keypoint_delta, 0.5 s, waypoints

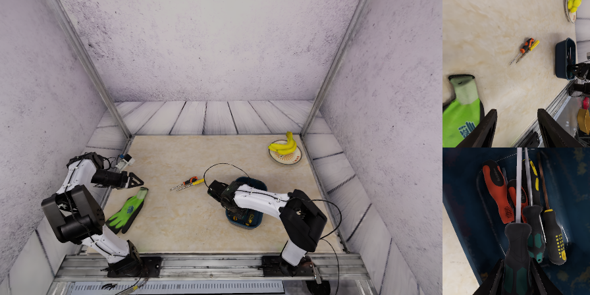R 68 824 353, 19 94 27, 79 2 -61, 32. L -380 732 428, 64 74 22, 77 -59 -25, 51. Camera 889, 0 75 66, 100 1 0

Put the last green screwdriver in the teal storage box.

R508515498537499484487496523 L500500500497502500504497498
